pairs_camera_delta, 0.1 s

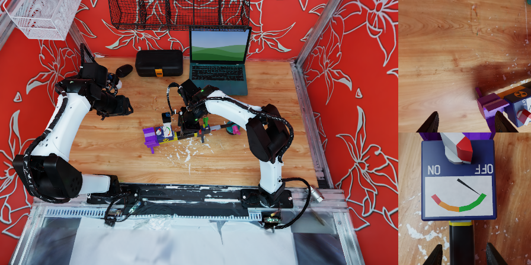R -73 -13 880, -47 49 73, -21 -87 45, 45. L -290 -83 813, 21 14 97, 98 -6 -20, 60. Camera 869, 1 -46 -89

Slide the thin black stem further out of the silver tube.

R: position x=+7 y=-2 z=-9 rotation rx=-0.3 ry=+0.2 rz=-0.8 | L: position x=+0 y=+0 z=+0 grip=+1
